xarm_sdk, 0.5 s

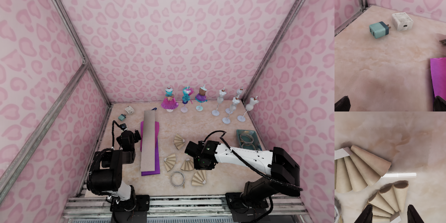R 163 -89 74, 12 -5 -99, -4 -100 5, 38. L 385 358 74, 84 26 -47, 34 -94 8, 93. Camera -105 90 878, 64 1 -77, -2 -100 -2
right.set_servo_cartesian([162.9, -88.9, 73.8, 177.1, -7.2, -2.2])
right.set_gripper_position(344)
left.set_servo_cartesian([385.3, 358.1, 73.8, 170.6, -61.9, 28.1])
left.set_gripper_position(850)

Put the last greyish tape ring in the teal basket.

right.set_servo_cartesian([136.2, -31.4, 72.6, 178.4, -4.2, 5.4])
right.set_gripper_position(345)
left.set_servo_cartesian([385.3, 358.1, 73.8, 170.7, -61.9, 28.0])
